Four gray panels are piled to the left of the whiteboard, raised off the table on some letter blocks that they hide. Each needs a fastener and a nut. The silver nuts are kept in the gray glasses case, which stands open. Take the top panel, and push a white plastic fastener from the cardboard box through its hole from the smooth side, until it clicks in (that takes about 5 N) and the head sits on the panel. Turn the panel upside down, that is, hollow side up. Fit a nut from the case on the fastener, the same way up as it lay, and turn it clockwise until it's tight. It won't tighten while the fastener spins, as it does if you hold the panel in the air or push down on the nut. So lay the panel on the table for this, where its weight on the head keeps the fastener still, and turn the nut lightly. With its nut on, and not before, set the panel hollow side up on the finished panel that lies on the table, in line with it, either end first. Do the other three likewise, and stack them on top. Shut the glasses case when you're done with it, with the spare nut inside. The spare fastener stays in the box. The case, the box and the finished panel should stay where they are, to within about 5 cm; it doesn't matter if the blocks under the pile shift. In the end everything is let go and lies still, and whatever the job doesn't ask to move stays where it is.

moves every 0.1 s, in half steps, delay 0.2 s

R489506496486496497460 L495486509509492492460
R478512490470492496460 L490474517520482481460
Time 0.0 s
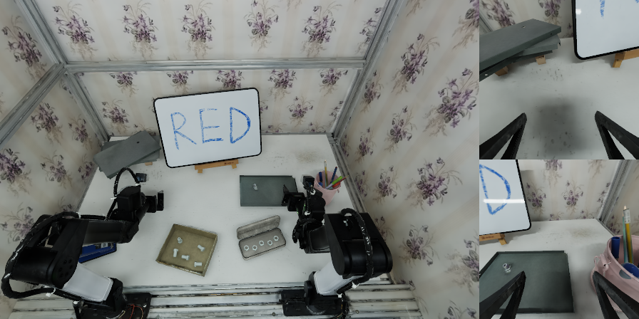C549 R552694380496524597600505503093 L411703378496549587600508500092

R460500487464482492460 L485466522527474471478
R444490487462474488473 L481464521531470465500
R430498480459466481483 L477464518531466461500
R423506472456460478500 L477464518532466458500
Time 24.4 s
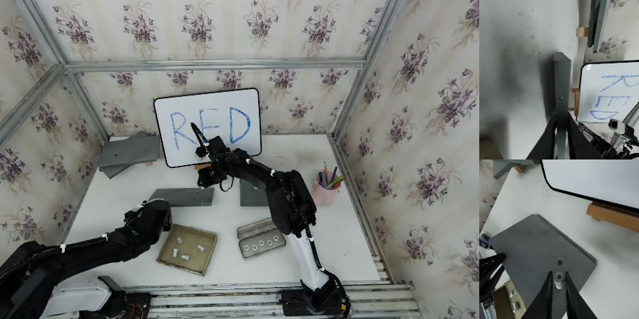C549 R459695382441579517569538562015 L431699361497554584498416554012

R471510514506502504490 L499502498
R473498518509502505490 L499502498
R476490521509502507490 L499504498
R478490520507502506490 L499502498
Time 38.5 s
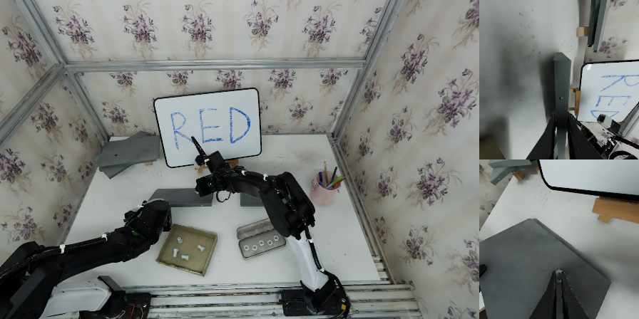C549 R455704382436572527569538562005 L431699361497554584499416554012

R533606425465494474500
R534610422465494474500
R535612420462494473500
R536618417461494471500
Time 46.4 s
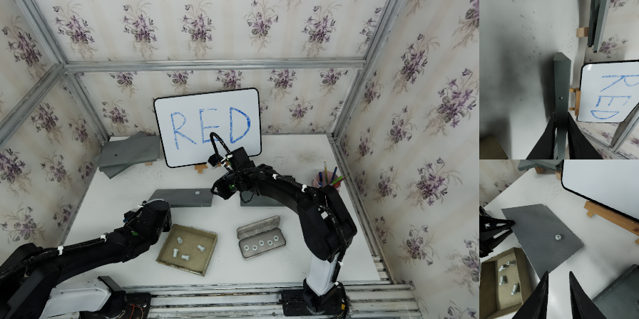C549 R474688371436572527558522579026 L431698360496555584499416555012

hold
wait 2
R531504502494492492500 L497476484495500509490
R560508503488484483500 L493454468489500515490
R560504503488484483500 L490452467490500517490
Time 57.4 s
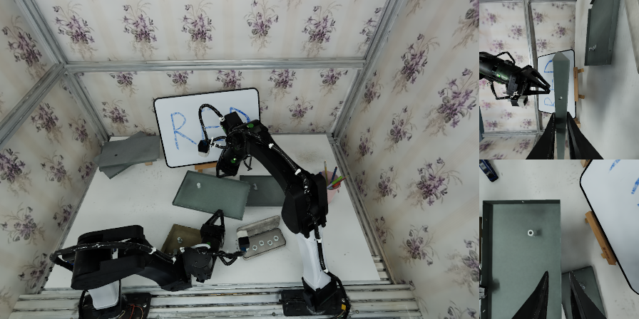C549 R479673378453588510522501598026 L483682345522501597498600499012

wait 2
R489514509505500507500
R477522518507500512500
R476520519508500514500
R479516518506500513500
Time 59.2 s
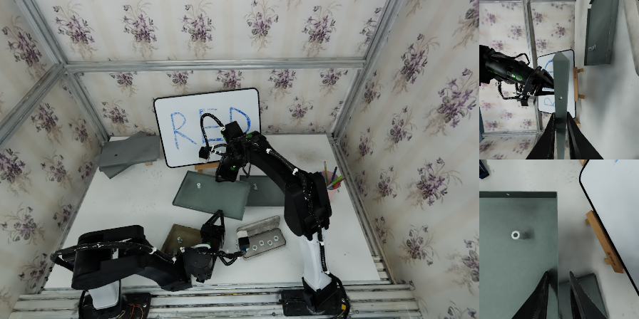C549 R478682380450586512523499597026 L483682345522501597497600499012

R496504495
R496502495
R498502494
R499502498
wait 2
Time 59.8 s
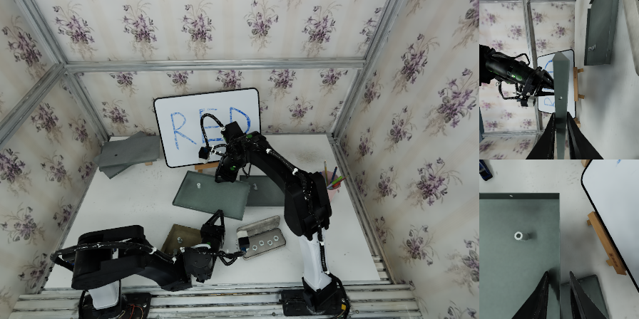C549 R477682379449585511522500598026 L483682345522501598497600499012

R500502500499500498474
R500502500499500498474
R500502500499500498492
hold
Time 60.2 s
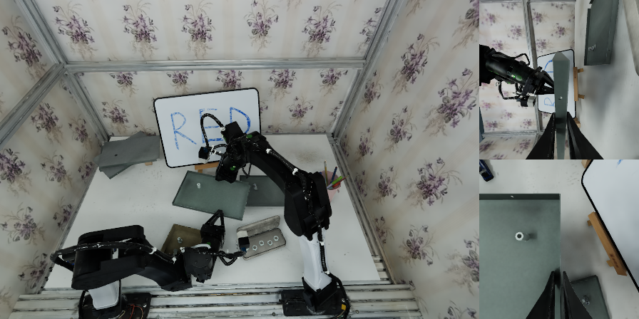C549 R477682379448585511522501598005 L483682345522501598497600499012

hold
hold
hold
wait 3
R501504502
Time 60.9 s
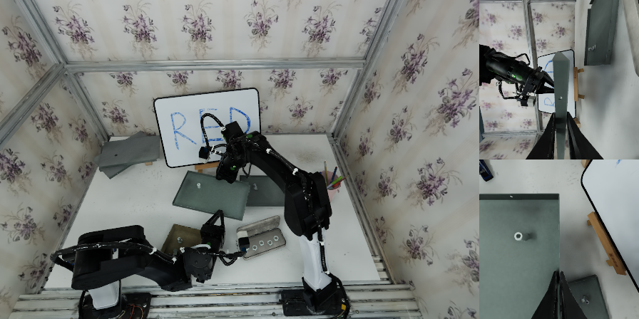C549 R477682379449585511522501598002 L483682345522501597497600499012

R500504500
R500504500
R500504500
R500504500
R500504500
R500504500
R500504500
R500504500
R500504500
R500504500
R500504500
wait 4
L499500498500500500523
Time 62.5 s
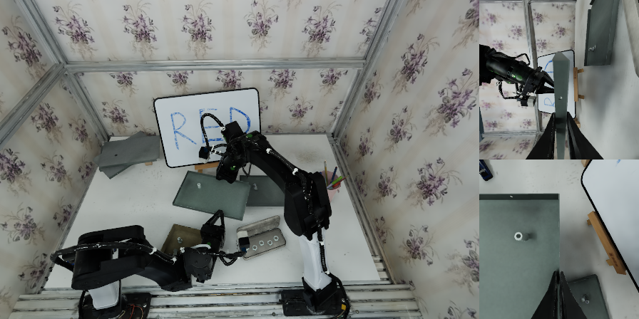C549 R477682379449585511522501598002 L483682345522501597498600499012

L499500498500500500523
L500500500500500500518
R498488501 L498506501
R496482502504500505499 L498506501
R496482502504500505499 L500506500
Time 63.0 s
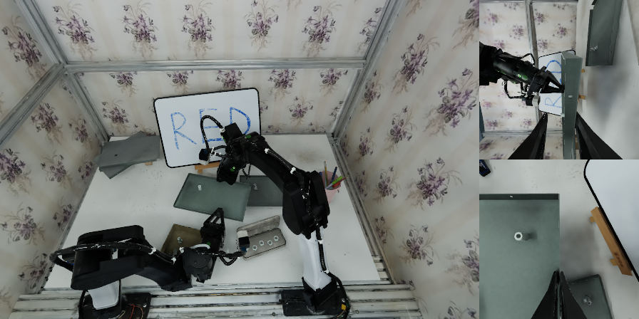C549 R478685379451586509522503598002 L483681345522500597499600500034

R497482503504500505499 L490508482498498505500
R496482502504500505499 L483510466498494505500
R496484502504500505499 L477526457494496516500
R497484503506500504499 L475542456491496525500
R471492513507502506499 L471554467484498524493
R444500522506500508499 L471564473476500521493
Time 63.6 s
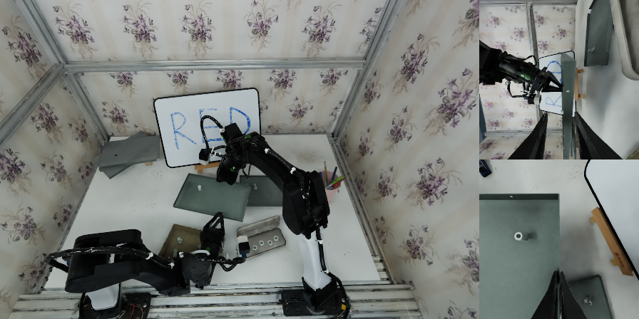C549 R477685379450586509522503598002 L483681340523501597497600499034

R426508530507502510499 L472566475472502516500
R416536534504500509499 L471564478469500509500
R421568534500498504499 L472566480467500503500
R432584529496498500499 L474564481465500500500
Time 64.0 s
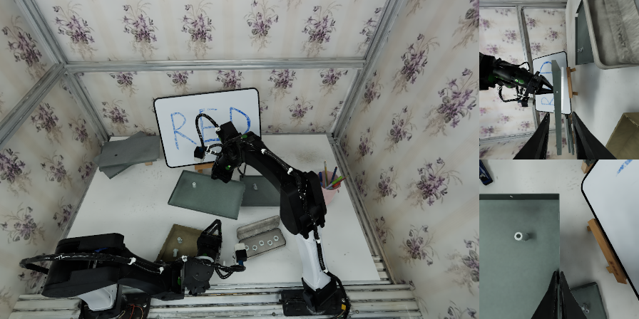C549 R471683381447584512521499598002 L481685335524511596494599491028

R444590526497496499499 L477554482465500493500
R453588522499494498499 L481546482463498490500
R462576518502494499499 L485540485465498489500
R474580511501494497499 L484538483460496489500
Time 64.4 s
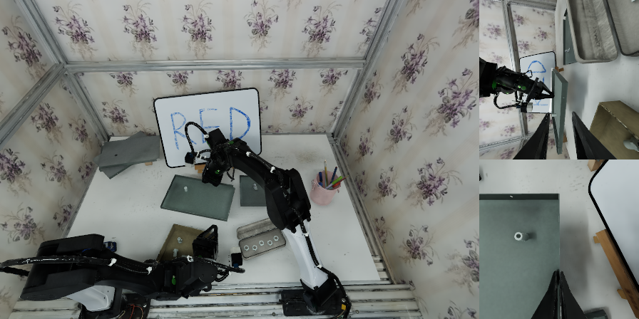C549 R462695383447584509518501598002 L479690333526524594498597476028

R484586503498494496499 L481540482455494487500
R489570500498496496499 L483534486465496493500
R494560496496496495499 L479534487462494492500
R494546496496498495499 L475538487457492492500
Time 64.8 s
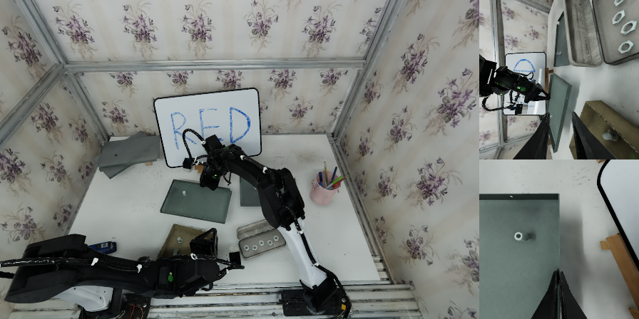C549 R459703385447584509516500599002 L479691330529536588508591460028

R495536498 L477532486451490488500
R494536496 L478528483449490487500
R496536495496498495499 L477528482445490489500
R496534495496498495499 L473530479444490491500
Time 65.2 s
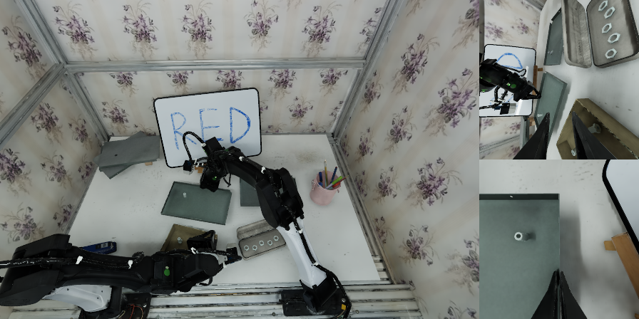C549 R459705385447584508515500599002 L478693329531550581518581444028

R499522498 L473528479442490492500
R500506500 L473524477442490492500
R500492504 L473522477440490493500
R500490504 L472520475440492493500
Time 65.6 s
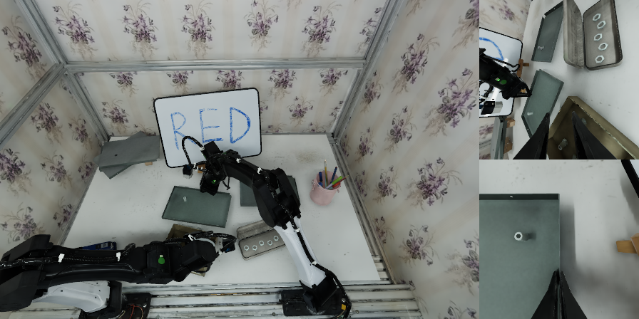C549 R459711384449586506514502599002 L477692328534563570527565429028

R500490504 L473518472440492493500
R500490504 L471516469440492491500
R499490503 L473514468440494491500
R499492503 L475510467440494491500
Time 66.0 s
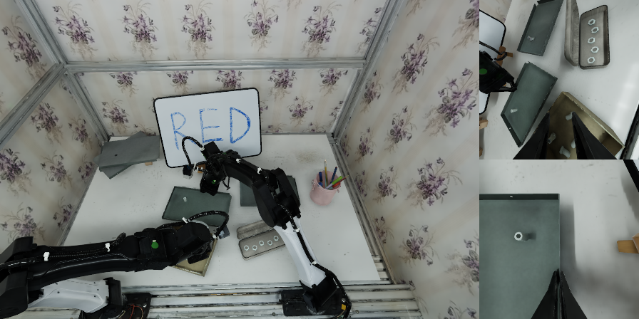C549 R459711384449586506514502599002 L474692327537577552537539416028

R501494502 L477508473449494493500
R500496500 L481508476459494496500
R502498499 L481508482466494497500
L480506489471494499500
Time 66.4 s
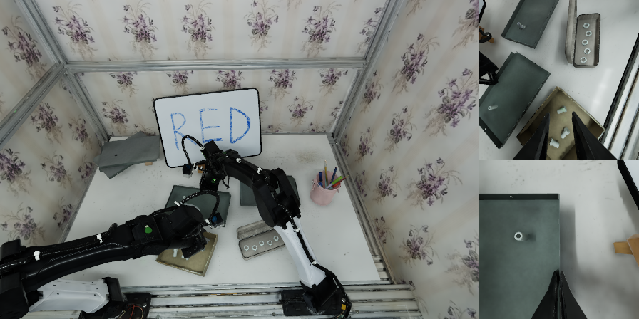C549 R458710384449586506514501599002 L472690326541584536544516412028

L482502493473492498500
L484504494476494499500
L486508488481496502500
L487514486485498504500
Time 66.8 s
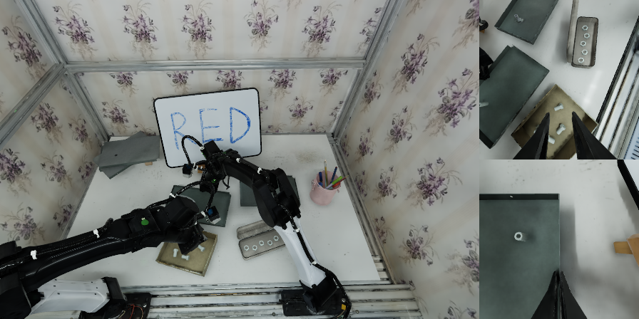C549 R458710384449586506514501599002 L471689327543585529547506412028

L489516485488500507500
L490516487490498507500
L489514489490498507500
L489514489490498507500
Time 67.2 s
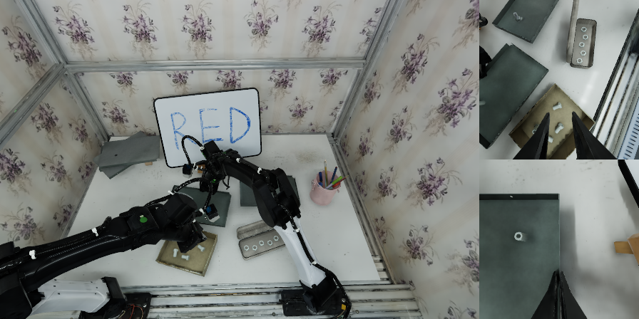C549 R459710384449586506514502599002 L470688327545585527548502412028

L492512491492500506500
L493510494493500505500
L497508499
L498506501
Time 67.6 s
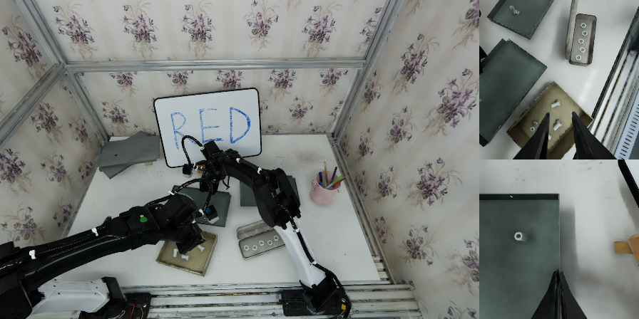C549 R459710384449586506514502599002 L469689325543587524548500412028

hold
hold
hold
R500506500
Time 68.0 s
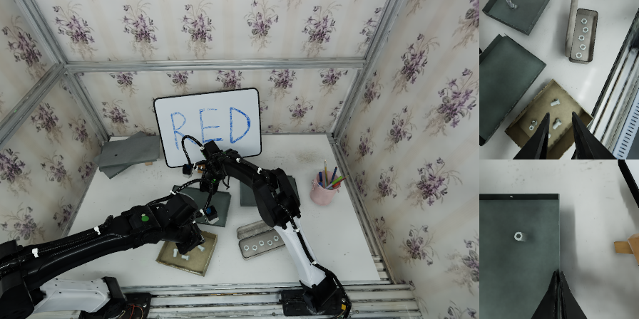C549 R459710384449586506514502599002 L469690325542588523548499413028

R500514500
R500520500
R500526500
R502530499
R501534497
R501538497
R501536497
R502534499
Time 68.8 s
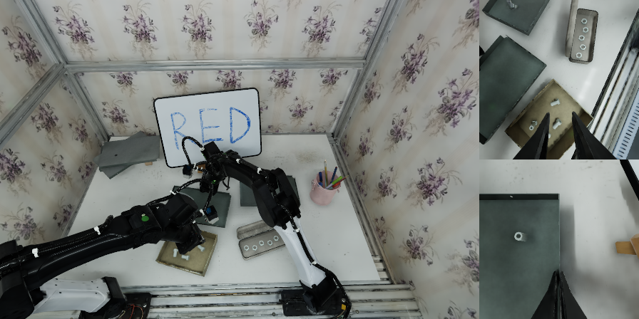C549 R458711384449586506514501599002 L469690325542588523548499413028

R502530499
R501528497
R501528497
R501528497
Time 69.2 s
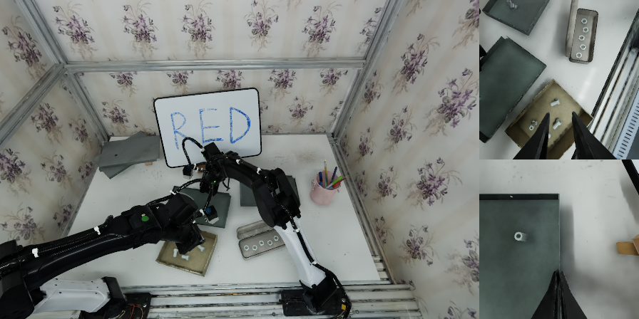C549 R458712384448585507514501599002 L469690325542588523548499413028

R503528497
R503524497
R503518497
R502508499
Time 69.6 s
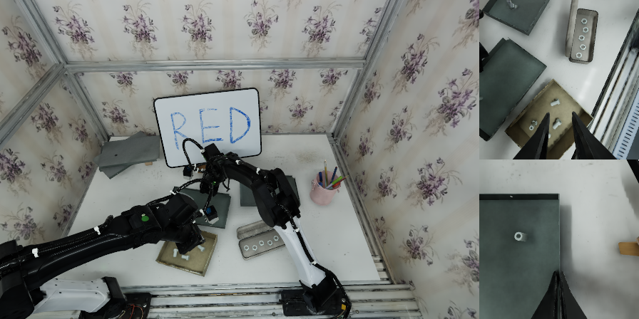C549 R458714384448585507514501599002 L469690325542588523548499413028

hold
hold
R500500500500500500527
R502496499500500500527
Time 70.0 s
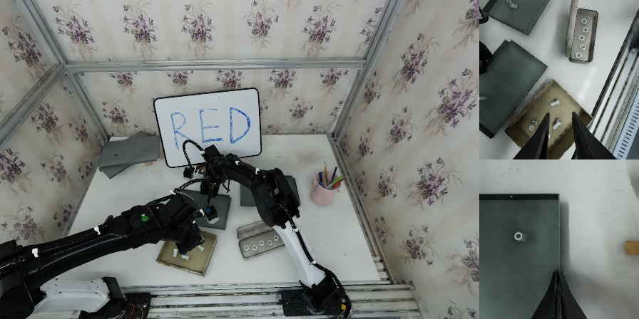C549 R459715384449586506514501599002 L469690325542588523548499413028

R507486491497500497518
R513476484491500493500
R524448481490500491500
R531418487492500492500
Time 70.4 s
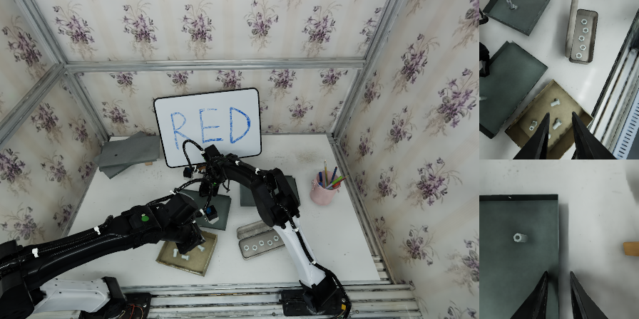C549 R458715384448585506514501599028 L469690325542588523548499413028

R554418490496500491500 L518498497499502509500
R579420492499498492500 L539496494498504520500
R598424495502498490500 L554494494497504528500
R580444494501496493500 L536496493498502525500
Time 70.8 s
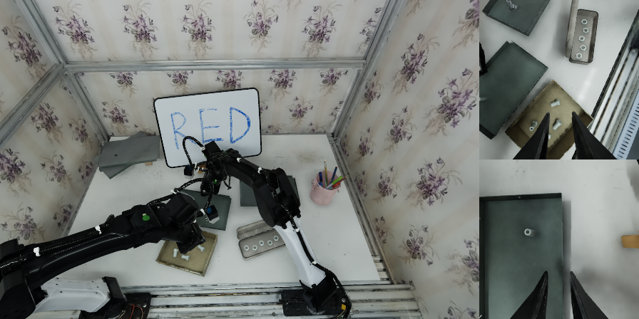C549 R462710383452587503515505599028 L471690326541588522548500412028

R580462483500494489500 L530500489498500525500
R584474477499494487500 L533500486497502528500
R596474470496494486500 L553498486497504529500
R577468478500494489500 L537500484498504525500
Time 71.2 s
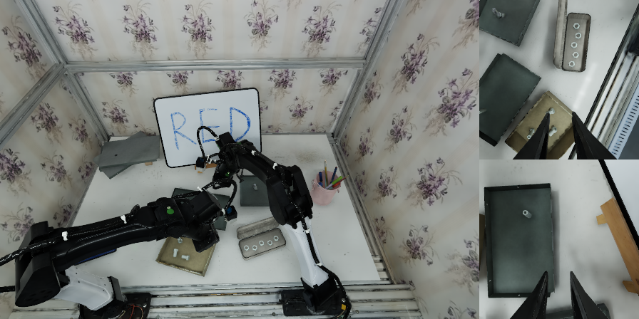C549 R474703385453588505517504599028 L481688325534592519544503410028

R582462484502494488500 L532504482498502525500
R586466478502494488500 L533506481497502529500
R600470468500494485500 L551504482497504529500
R583472471501496487500 L533508481498504527500
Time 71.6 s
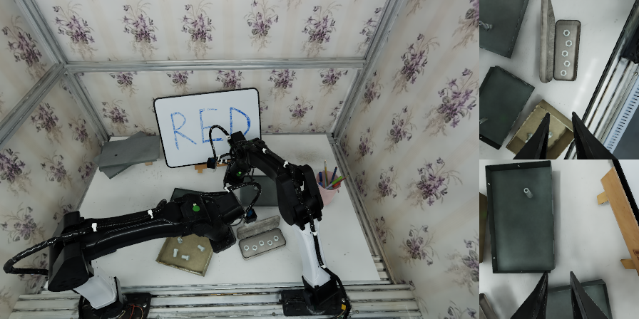C549 R485701384456590503516504599028 L492687324527595517539505408028

R585470475502496488500 L515524485496502526500
R587470474503494488500 L504536489494500527500
R598470469502494488500 L517544495494500527500
R582472473502494488500 L508540494495500524500
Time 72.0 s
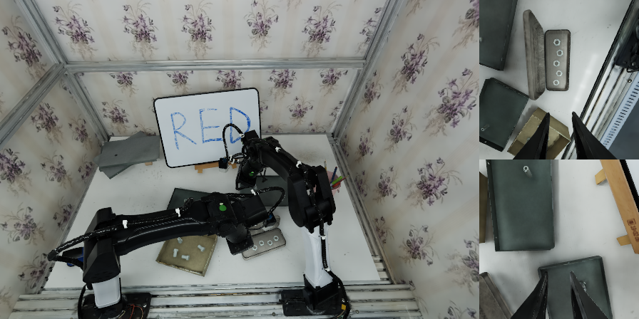C549 R496699382458591504517504599028 L502687322522596515535507407028

R553476477502494490500 L496550500494500527500
R527484477501494491500 L484552503492500527500
R513490475499494492500 L483556505492500527500
R512488477497494493500 L481548502493502525500
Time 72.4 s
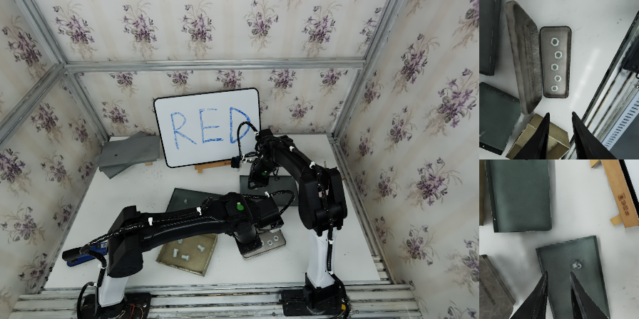C549 R507696381460592506517501598028 L507694323513598512535507406028

R512488477498494494500 L476540504493500520500
R510486478498494494500 L477530508494502518500
R510486483499496494500 L480526509496502517500
R507488486 L481528506496502517500
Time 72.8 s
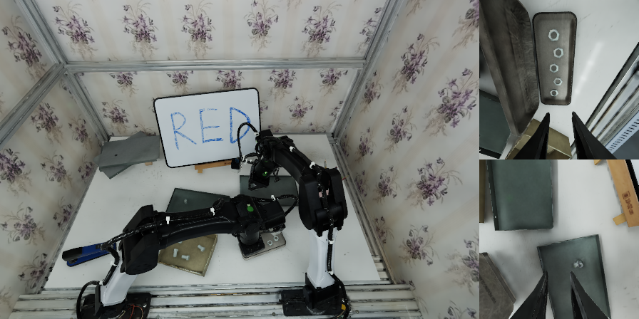C549 R508697380461592504516502599028 L507701324506599509534506406028

R503496492 L480528504496502517500
R501502497 L479526502496502515500
R500504500 L480524504496502515500
R500504500 L480524504496502515500
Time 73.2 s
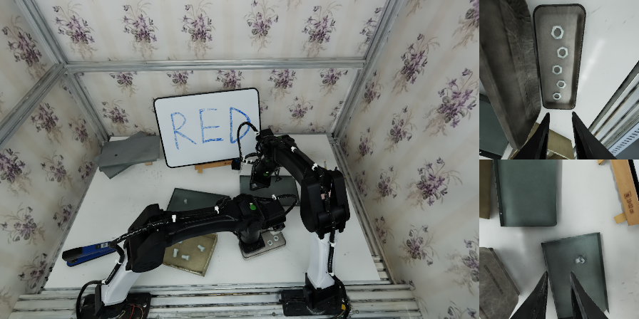C549 R509694378463593504514501599028 L507704326503600508534506406028

R499504503 L483520501496502515500
R499504503 L481514495497502512500
L480510493497502512500
L478508494497502512500
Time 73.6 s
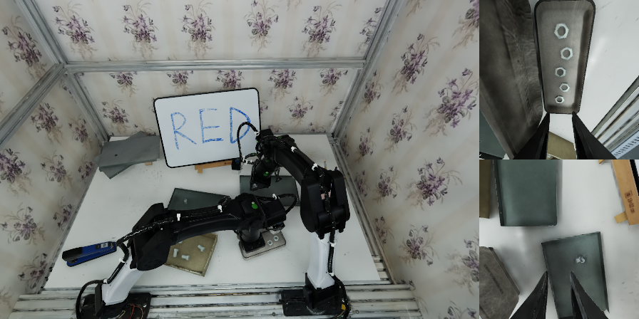C549 R509694378464593504514501599028 L507707327502600507534506406028

L478508494497502512500
L478508494498502512500
L482508494498500510500
L488508497499500507500
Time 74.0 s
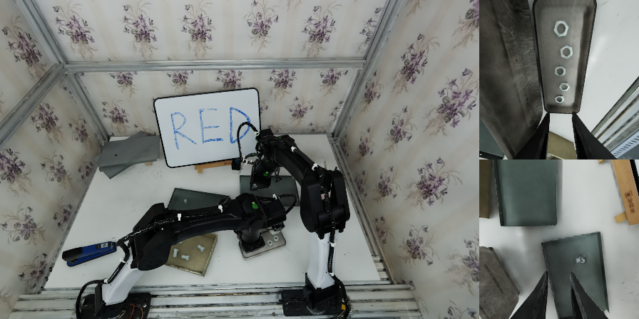C549 R509694378464593504514501599028 L506707327500600507534506406028

L490506498
L496504500
hold
hold
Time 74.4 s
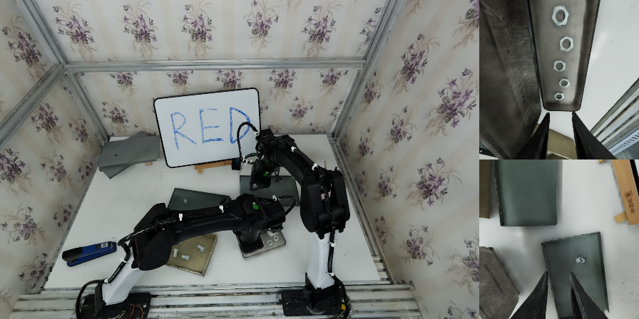C549 R509694378464593504514501599028 L505708326497600506533506406028

hold
L505514507
L507526510503500497500
L510534513
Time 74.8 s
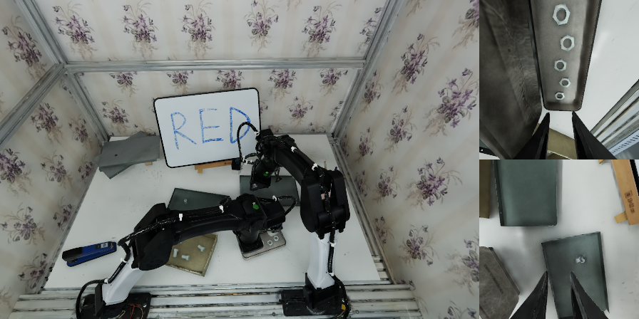C549 R509694378464593504514501599028 L504708326497600506533507406028

L507536510
L507532510
L504530505
L504526505
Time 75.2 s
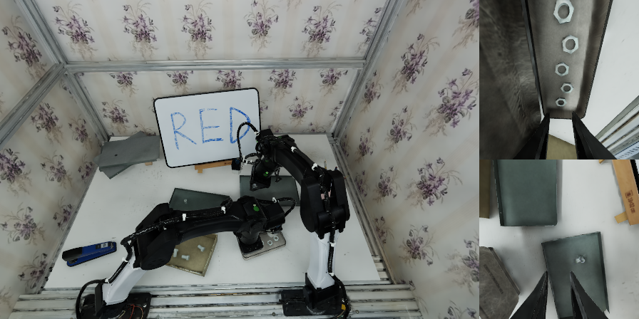C549 R509695378464593504514501599028 L505712327497600507533507406028

L501524502499500498500
L498524501
L496524500498500501500
L498518501
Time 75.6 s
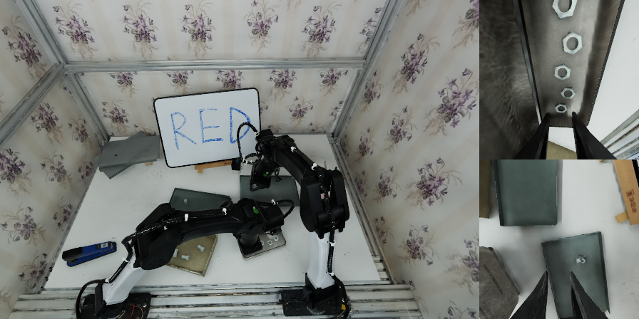C549 R509695378464593504514502599028 L504715327497600507533507406028

L501512502
L501508502
L503506501
L501506502
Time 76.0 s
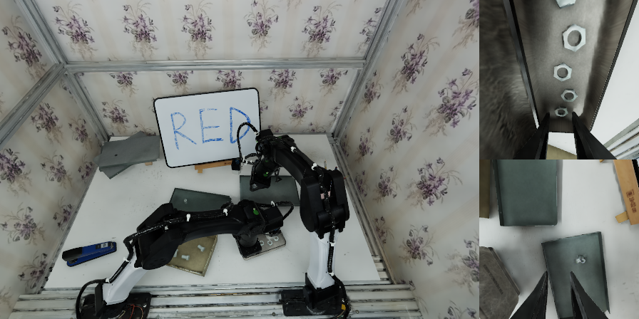C549 R509695378464593504514502599028 L504716327496600506533507406028

L501506502
L501506502
L502504499
hold
hold
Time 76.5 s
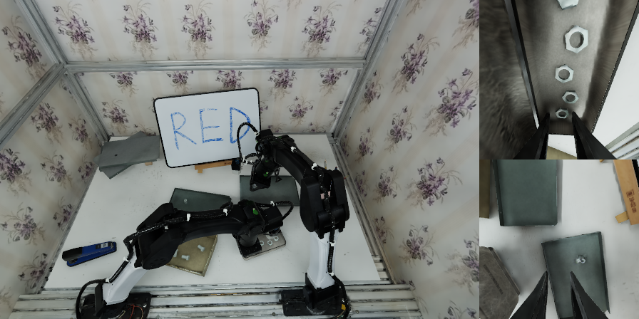C549 R509695378464593504514502599028 L504717328496600506533507406028

L497504499
L497508497
L497506497
L495506498
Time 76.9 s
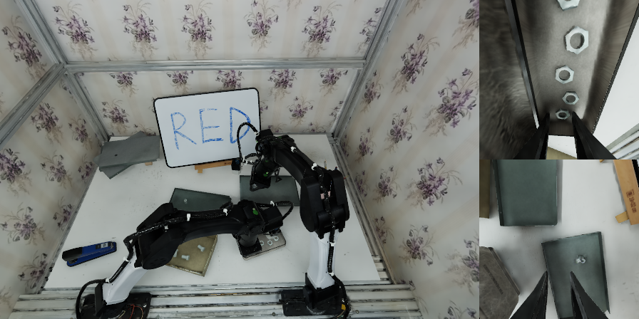C549 R509695378464593504514502599028 L504717328497600507533507406028

L492506497
L494506496
L494506496
L492506497
L492506497
L492504497
L492500497
L494496496
L494496496
L495496498
L497496497
L497496497
L497496497
L497496497
L497496497
L497496497
L497496497500500500484
L497496497500500500484
L497496497498500501492
L497496497498500501495
